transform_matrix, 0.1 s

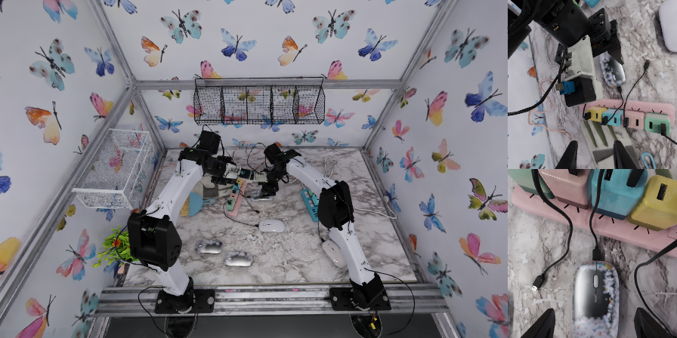R 423 27 71, -3 47 -88, 100 4 -1, 70. L 390 134 226, 33 -50 -80, -84 24 -49, 30. Camera -107 69 884, 63 -1 -78, -1 -100 0
right matrix: -0.027 0.999 -0.029 0.423 0.880 0.038 0.473 0.027 0.473 -0.013 -0.881 0.071; gripper: 0.070
left matrix: -0.436 -0.839 0.326 0.390 -0.831 0.237 -0.504 0.134 0.346 -0.491 -0.800 0.226; gripper: 0.030

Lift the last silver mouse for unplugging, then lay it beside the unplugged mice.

right matrix: -0.010 1.000 -0.021 0.423 0.881 0.019 0.472 0.027 0.472 -0.014 -0.881 0.061; gripper: 0.071
left matrix: -0.437 -0.839 0.325 0.390 -0.830 0.237 -0.505 0.134 0.347 -0.490 -0.800 0.226
